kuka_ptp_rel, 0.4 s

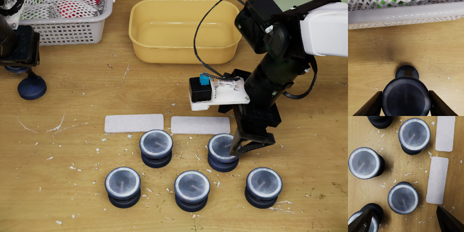R joints 28 90 58 -49 -22 -66, 227 -105 91, -5 41 -91, 99 11 -1, 88. L joints -2 96 65 -33 0 0, 392 290 95, 42 -1 -91, -3 -100 0, 61. Camera -258 -1 726, 63 -1 -78, -1 -100 0

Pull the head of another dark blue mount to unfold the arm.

L: PTP_REL {A1 0.12, A2 0.05, A3 0.07, A4 0.09, A5 0.04, A6 0.13}
L: GRIP(27.4)
